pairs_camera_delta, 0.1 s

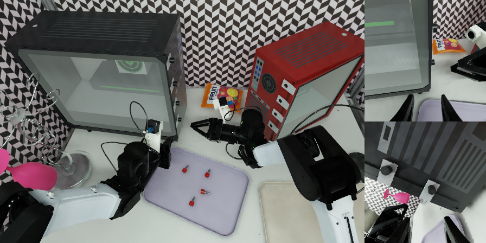R 44 18 763, -95 -18 25, 22 20 96, 44. L -55 52 711, 34 -54 77, 94 22 -26, 37. Camera 725, -8 -62 -78

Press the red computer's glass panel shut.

R: position x=+29 y=+22 z=-19 rotation rx=+6.4 ry=+4.6 rz=+1.9 grip=-1 | L: position x=+20 y=+31 z=-11 rotation rx=-4.2 ry=-0.5 rz=+1.2 grip=+1
